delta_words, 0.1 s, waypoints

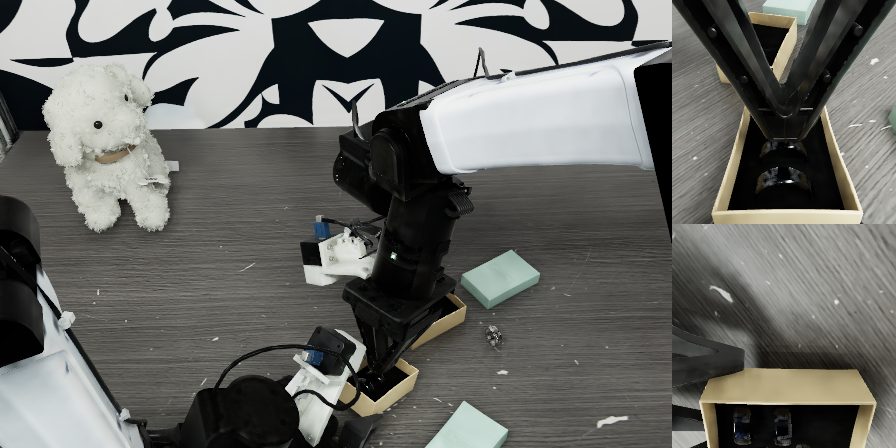R 26 509 380, -22 95 -22, 61 31 73, 15. L -6 544 343, 60 43 68, 74 2 -67, 46. Camera 570, -3 66 75, 100 4 0

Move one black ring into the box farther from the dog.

R left 2 down 12 near 1 tipnear 2 cw 1 tipright 1 close 1 L right 0 ccw 1 close 3
